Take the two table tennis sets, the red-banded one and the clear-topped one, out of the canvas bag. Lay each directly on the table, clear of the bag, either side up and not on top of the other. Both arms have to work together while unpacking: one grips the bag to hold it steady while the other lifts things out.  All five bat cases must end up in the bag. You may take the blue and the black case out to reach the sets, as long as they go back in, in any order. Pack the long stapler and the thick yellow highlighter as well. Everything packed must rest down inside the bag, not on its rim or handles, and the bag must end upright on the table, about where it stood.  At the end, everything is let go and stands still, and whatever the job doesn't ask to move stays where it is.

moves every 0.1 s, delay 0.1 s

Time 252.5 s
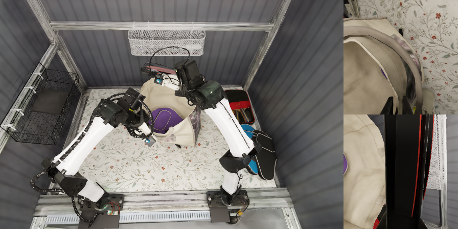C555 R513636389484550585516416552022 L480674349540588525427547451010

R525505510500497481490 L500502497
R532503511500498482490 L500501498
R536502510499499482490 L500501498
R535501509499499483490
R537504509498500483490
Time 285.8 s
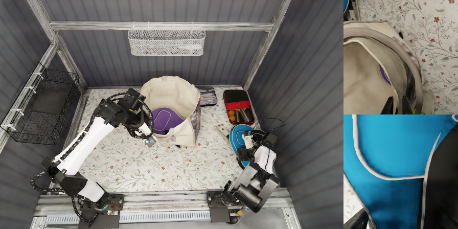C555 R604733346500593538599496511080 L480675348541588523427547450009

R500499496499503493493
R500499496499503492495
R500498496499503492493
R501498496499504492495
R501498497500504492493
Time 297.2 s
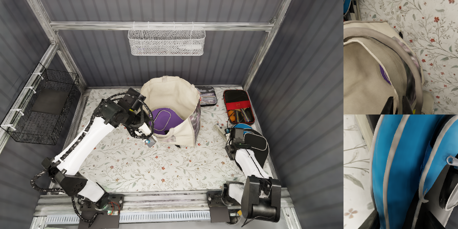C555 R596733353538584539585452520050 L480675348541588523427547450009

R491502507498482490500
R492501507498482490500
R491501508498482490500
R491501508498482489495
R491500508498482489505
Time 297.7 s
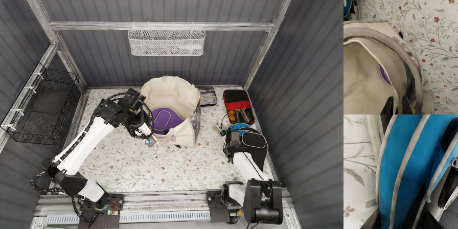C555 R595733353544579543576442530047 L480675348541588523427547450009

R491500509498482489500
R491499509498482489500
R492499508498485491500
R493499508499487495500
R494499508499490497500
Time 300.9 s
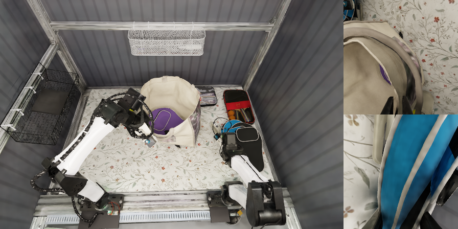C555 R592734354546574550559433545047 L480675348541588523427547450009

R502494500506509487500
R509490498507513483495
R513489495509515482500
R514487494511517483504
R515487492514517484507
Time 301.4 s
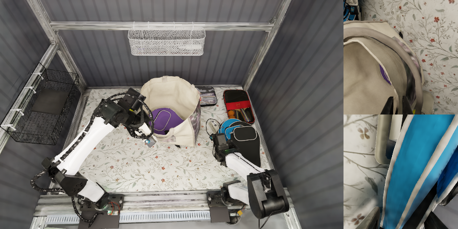C555 R588735355554568550554427541056 L480675348541588523427547450009

R516486492517518485505
R516483493520519485500
R515482494521519485500
R515480495522518486506
R514478496524518486506
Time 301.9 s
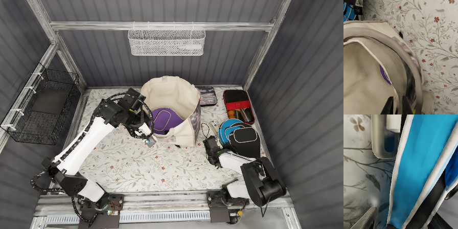C555 R587736352566557549550418527063 L480675348541588523427547450009

R514477498521515488500
R514476500517512489500
R512477502514509491500
R511477504512507491500
R510477505511505491500
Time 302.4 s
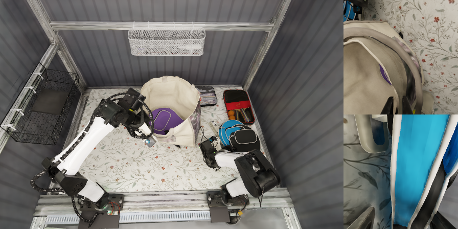C555 R588736350573549547549414513067 L480675348541588523427547450009

R510477506510505491500
R509477506509505491500
R508478506509504491500
R507480506508503492500
R507483504507503493500
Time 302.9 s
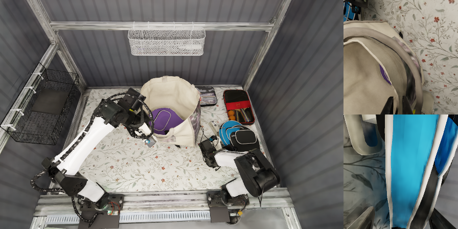C555 R589735350575546547548413510067 L480675348541588523427547450009

R506486503506502494500
R504489503505501495500
R502492503503501497500
R501496501
hold
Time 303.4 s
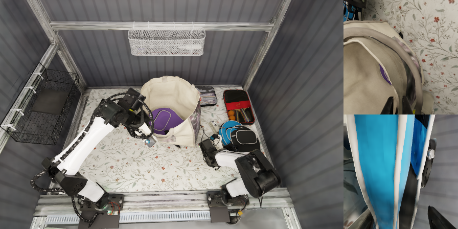C555 R591731351578540548543410504067 L480675348541588523427547450009

hold
R500502499
R500502499
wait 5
R491497495
R483493490
R481483488500500500495
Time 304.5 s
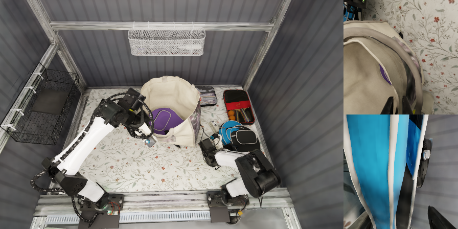C555 R589730352578539548543410504067 L480675348541588523427547450009

R487477484500501499495
R501471483498504500489
R509468486496505502492
R516471489494507507487
R520480490491508511491
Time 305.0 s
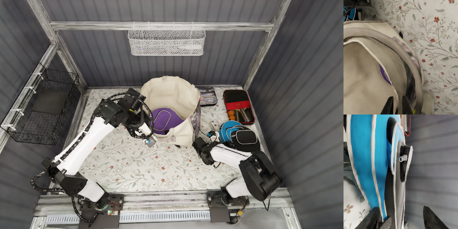C555 R585719350578541548546411501053 L480675348541588523427547450009

R522491490486509514487
R521498492483508517491
R519501494483507520486
R518502496484506521491
R517503496486504522487
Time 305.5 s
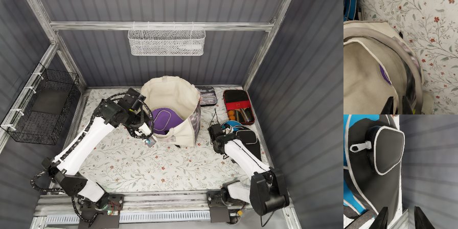C555 R596713348576559529561421499032 L480675348541588523427547450009

R517504498488503523491
R519507498491502524488
R521509500494501525492
R524513503499498524491
R526516507504495523495
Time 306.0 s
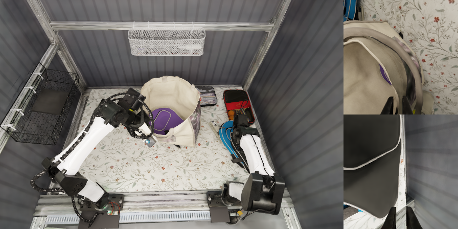C555 R610712345561578511579439496013 L480675348541588523427547450009

R518514512507493518500
R520513517511491516500
R523514519514490516500
R525513517514492515500
R524518518514492513491
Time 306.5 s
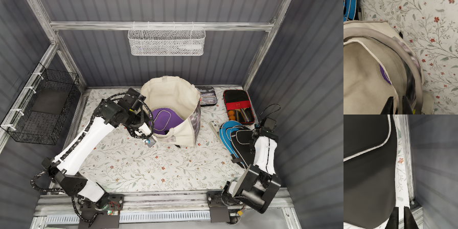C555 R623717343544589513590458489009 L480675348541588523427547450009

R521522521514490511491
R516528522512491508500
R511533519510492505500
R504537517508492503500
R504537515507493501500
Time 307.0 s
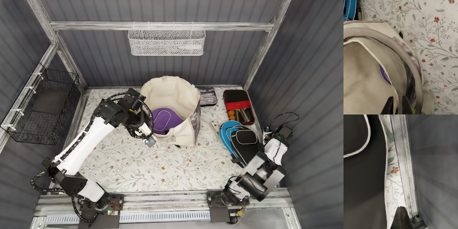C555 R632728344533592520594469488000 L480675348541588523427547450009

R504531514506495500500
R504525513506496499500
R502520513506496499500
R500519511506497500500
R497517510506497501500
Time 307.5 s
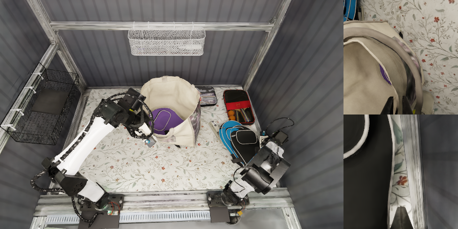C555 R633739345532592522595469490000 L480675348541588523427547450009

R494515510505497501500
R490510511505497501500
R487506513504497501500
R484504514504498502500
R483502515504498502500
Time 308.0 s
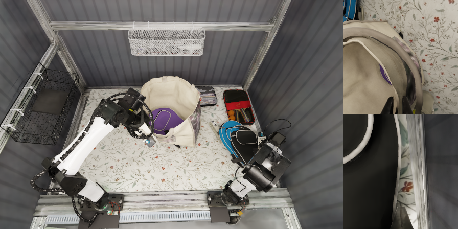C555 R632742347533591524594469491000 L481675348541588523427547450009

R483501514503499502500
R483500513503500501500
R482499513503500502500
R482498513503500502500
R482497512503500502500
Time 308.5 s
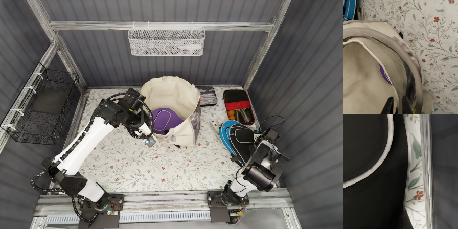C555 R628742351534591524594468491000 L481675348541588523427547450009

R483497511503499503500
R484497510503499503500
R486497510503499503500
R485496511503499503500
R485495512504499503500
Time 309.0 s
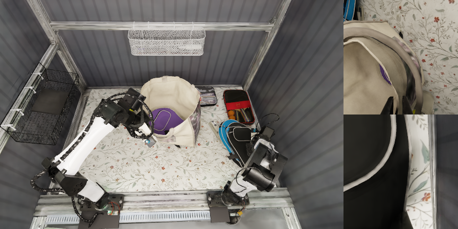C555 R625741353534591524594467491000 L481675348541588523427547450009

R487496511504499503500
R489496509504499503500
R491497508503498502500
R492497508503498502500
R493496508504498502500
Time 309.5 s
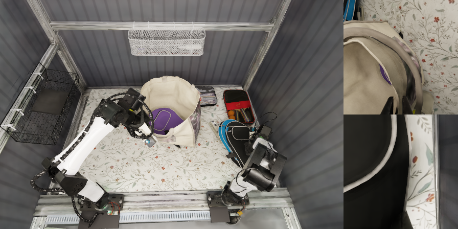C555 R623741354534591523594468490000 L481675348541588523427547450009

R493496508504498502500
R494497508504498502500
R495498506503498502500
R497499504502499502500
R498499503
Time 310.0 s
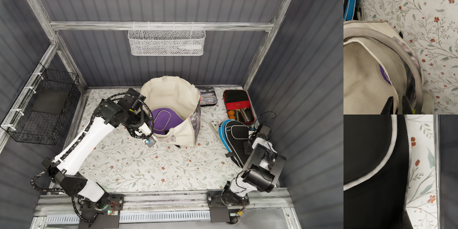C555 R622740355533591526595469490000 L481675348541588523427547450009

R499500503
R499500501
hold
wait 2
R502489498
R505477497
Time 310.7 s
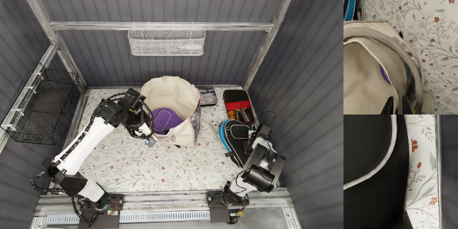C555 R621740356531591527595470491000 L481675348541588523427547450009

R501459496500500499514
R498448493499500499508
R487450487495500497511
R479459482491501496505
R468475478485503493516
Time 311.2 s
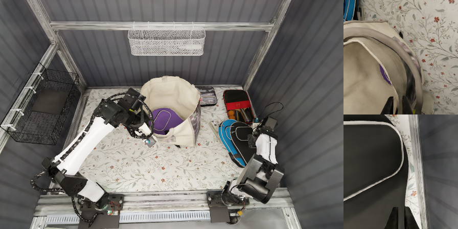C555 R619721358533588533594468491012 L481675348541588523427547450009

R466485475482505489512
R478493476484507489506
R482494475485509485512
R482491476486510481512
R488491481489508482506
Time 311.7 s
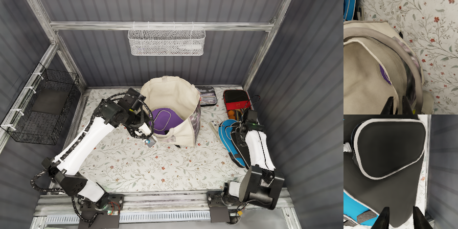C555 R603715355539589521592460500033 L481675348541588523427547450009

R490493483493507480509
R493496483495506478509
R487499486497502475510
R487502487499500474506
R493506486502499472509
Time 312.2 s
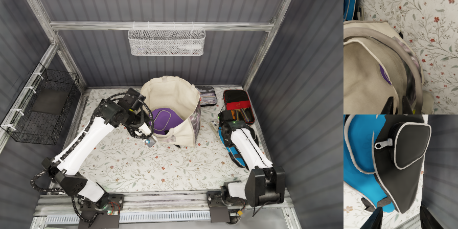C555 R590712353554581521583444504048 L481675348541588523427547450009

R496505489505498472506
R497504492508497471507
R496502496510495471505
R498502497510495472506
R499502498511495474500
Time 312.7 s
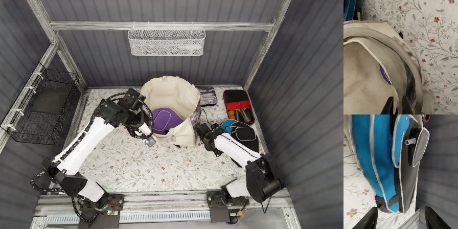C555 R581717350569564532566425507060 L481675348541588523427547450009

R503502500510496478500
R506504501509496480500
R509506502508497484500
R510508503506497486500
R510509504505498489500
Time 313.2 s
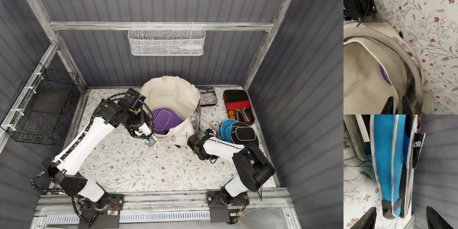C555 R578722349577550541553415504063 L481675348541588523427547450009

R510508505504498490500
R511507504503498491500
R511503503502498491500
R511502502501498490500
R512502502500499490500
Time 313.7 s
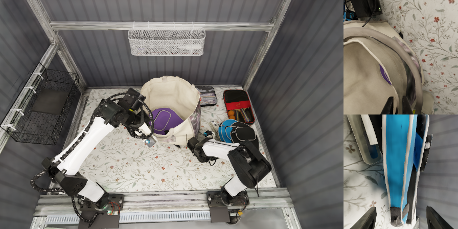C555 R578726351576548544553415501063 L481675348541588523427547450009

R513504501499499490500
R514505500499499490500
R513503499499499490500
R512500499499499489500
R511498499499499489500
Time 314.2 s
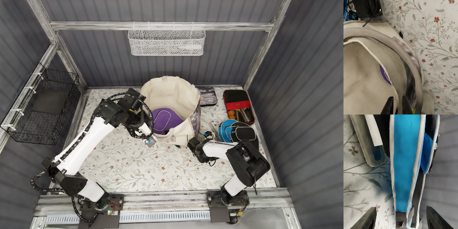C555 R579729352576548544553415501063 L481675348541588523427547450009

R512496498499499489500
R512495498499499490500
R512495498499499490500
R510496498499499491500
R507496499500499493500
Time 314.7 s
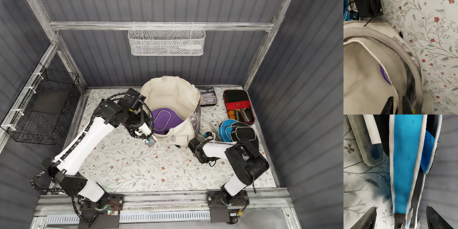C555 R580730351578545544550413502063 L481675348541588523427547450009

R504496500500499495500
R502497501
hold
hold
hold
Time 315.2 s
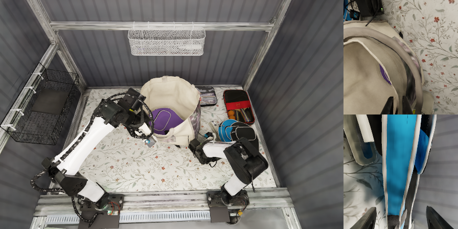C555 R582728351580540545544410502063 L481675348541588523427547450009

hold
R501499500500501508508
R503496501500500514508
R504494501501500521509
R502495502501499525505
R499499503499497525508
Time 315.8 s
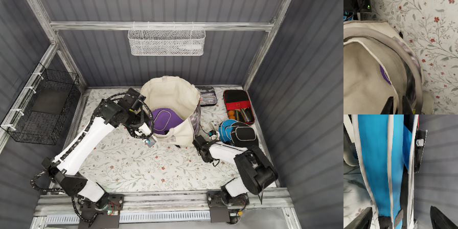C555 R585725351576548544554416498073 L481675348541588523427547450009

R497502504497496525506
R495504505496495526506
R494505506496494527500
R492505508497493528500
R489504511499493528500
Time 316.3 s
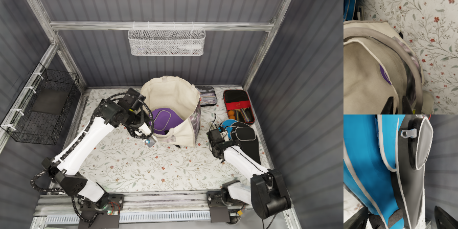C555 R589725350562568539574433499082 L481675348541588523427547450009

R487502514500493529505
R486499517502493529505
R487496519503493529505
R486495519504492529500
R486494519504492529500
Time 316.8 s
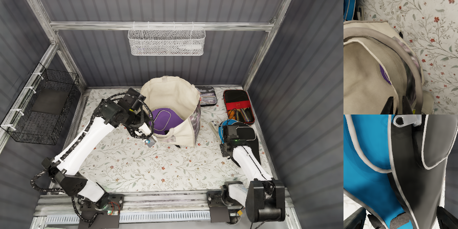C555 R592728350541585533590457500088 L481675348541588523427547450009

R486493519504492529500
R487493519504492528505
R487492519504492528505
R486493519505492526500
R486495519506492524500
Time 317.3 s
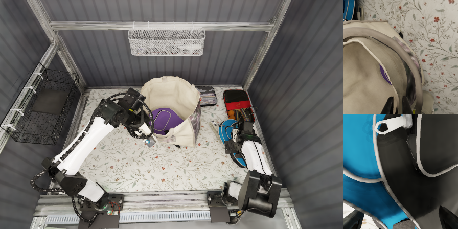C555 R593729352514595529599485500093 L481675348541588523427547450009

R484497519507493521500
R484499518507494518500
R484498518507494513500
R485499517507495508500
R484501516507495505500
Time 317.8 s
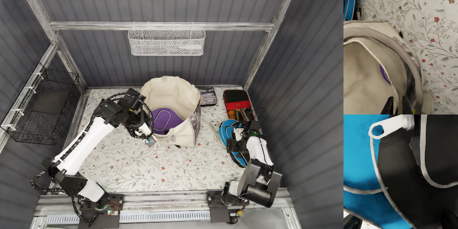C555 R592732353498596527600502501093 L481675348541588523427547450009

R485502516507496502500
R484505515507496500500
R484506514506497499500
R485505512506498499496
R484503511506499500500
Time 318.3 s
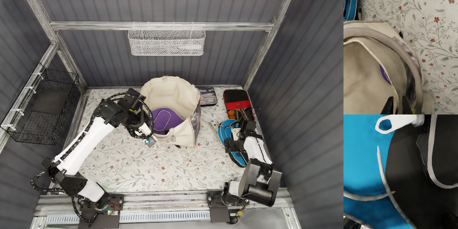C555 R591734355504596528600495504093 L481675348541588523427547450009

R484501510506499500491
R484500509506500501492
R483500508506500501489
R483500508506500502492
R484500508506500501490
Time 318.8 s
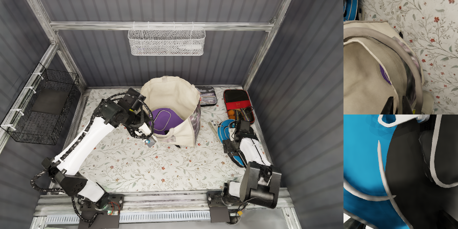C555 R590734355512595529599486505081 L481675348541588523427547450009

R484500508506500502493
R484500508506500501490
R483500508506501501493
R483500508507501500490
R484500507507501500493
